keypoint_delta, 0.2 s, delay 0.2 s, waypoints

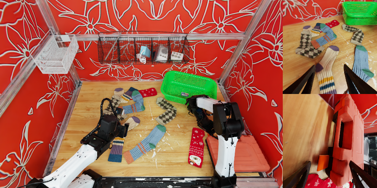R 416 834 402, 57 69 -44, 16 -62 -77, 92. L -114 738 421, 27 59 76, 94 0 -34, 70. Camera 875, -1 76 65, 100 1 0

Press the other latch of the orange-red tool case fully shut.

R505495490488503489488507498 L501501499503499500495500502
